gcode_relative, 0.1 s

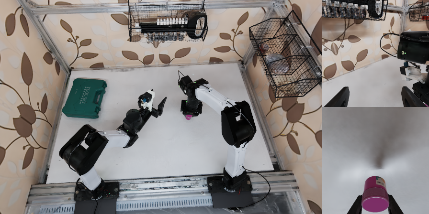R 341 -153 67, -1 2 -100, -19 -98 -1, 34. L 373 6 214, 81 -59 6, -58 -81 -3, 71. Camera -126 13 964, 50 -2 -86, -5 -100 -1

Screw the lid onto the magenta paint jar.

T1 G91 G1 X0.2 Y0.1 Z-2.7 A0.0 B0.0 C0.0 S27.4
T2 G91 G1 X1.5 Y4.1 Z0.0 A0.1 B0.4 C0.5 S71.7
